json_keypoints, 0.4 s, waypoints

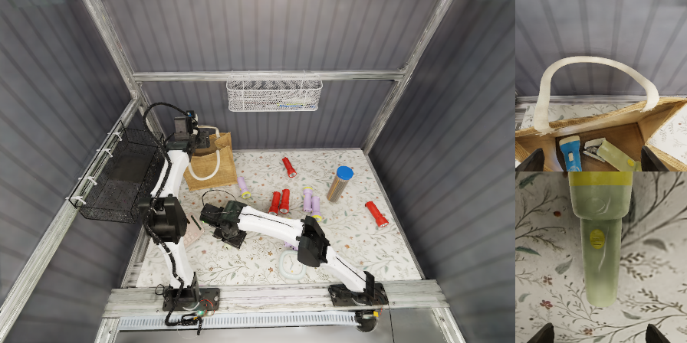R 192 171 87, 7 14 -99, -41 -90 -16, 62. L 584 308 277, 84 0 -54, 0 -100 0, 70. Camera -120 57 903, 62 -1 -78, -2 -100 -1
{"right": {"points": [183.6, 153.5, 205.2, 209.0, 207.3, 93.2, 175.6, 134.0, 80.2]}, "left": {"points": [483.2, 307.9, 341.9, 584.1, 263.2, 276.8, 583.9, 353.0, 276.8]}}

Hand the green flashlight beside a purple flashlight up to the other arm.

{"right": {"points": [186.9, 156.5, 151.7, 211.9, 210.7, 39.8, 178.9, 136.5, 26.7]}, "left": {"points": [452.1, 296.2, 366.9, 550.9, 246.8, 302.0, 553.7, 336.6, 300.1]}}
